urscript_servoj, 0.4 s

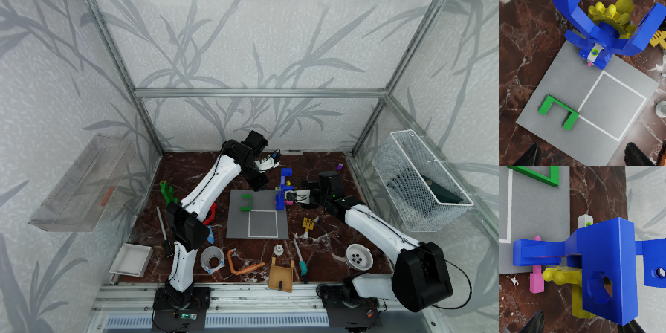R joints 17 78 51 -13 -15 -75, 358 -148 164, 62 46 -63, 73 -5 68, 57. L joints -35 118 130 -81 9 22, 355 20 241, 20 -33 -92, -86 -51 -1, 62. Camera -111 61 894, 64 -1 -77, -1 -100 0
servoj([0.2977, 1.3570, 0.8873, -0.2313, -0.2621, -1.3137]) # right
rq_move(98) # right
servoj([-0.6161, 2.0511, 2.2653, -1.4061, 0.1537, 0.3841]) # left
rq_move(84) # left

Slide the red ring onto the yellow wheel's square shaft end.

servoj([0.3007, 1.2583, 0.9734, -0.4704, -0.3422, -1.1210]) # right
rq_move(96) # right
servoj([-0.4812, 1.9422, 2.0769, -1.3075, 0.1781, 0.5191]) # left
rq_move(85) # left
